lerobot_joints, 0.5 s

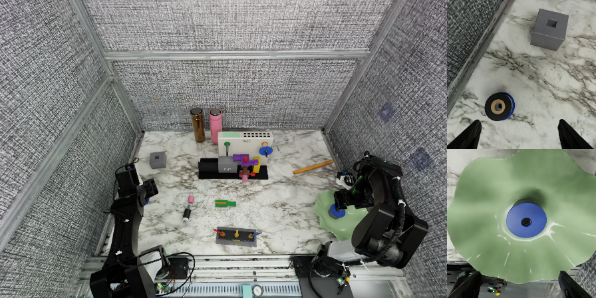R joints -31 84 67 -77 3 -35, 189 -430 131, -9 -2 -100, 7 -100 1, 78. L joints 20 60 38 -26 0 -3, 282 410 137, 63 23 -74, 38 -93 3, 79. Camera -118 64 887, 63 0 -78, -1 -100 -1
{"right_j1.pos": -31.0, "right_j2.pos": 83.6, "right_j3.pos": 66.7, "right_j4.pos": -77.3, "right_j5.pos": 2.9, "right_j6.pos": -35.0, "right_grip.pos": 84, "left_j1.pos": 20.1, "left_j2.pos": 60.2, "left_j3.pos": 38.1, "left_j4.pos": -25.9, "left_j5.pos": -0.3, "left_j6.pos": -2.8, "left_grip.pos": 85}

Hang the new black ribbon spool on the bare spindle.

{"right_j1.pos": -31.0, "right_j2.pos": 83.6, "right_j3.pos": 66.7, "right_j4.pos": -77.3, "right_j5.pos": 2.9, "right_j6.pos": -35.0, "right_grip.pos": 85, "left_j1.pos": 32.1, "left_j2.pos": 62.8, "left_j3.pos": 35.0, "left_j4.pos": -21.2, "left_j5.pos": 8.3, "left_j6.pos": 10.3, "left_grip.pos": 86}
